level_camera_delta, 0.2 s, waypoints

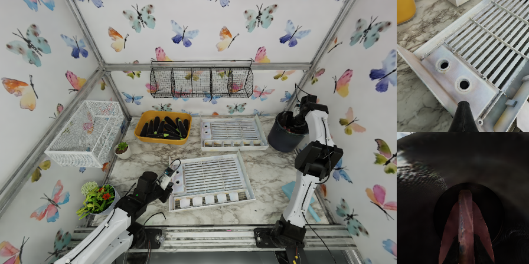R 536 662 578, 14 91 38, 94 0 -34, 17. L -135 731 266, 46 69 56, 78 0 -63, 0. Camera 802, 0 77 63, 100 0 0

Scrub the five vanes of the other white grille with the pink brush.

R499492498501500499483 L496506496497499502500
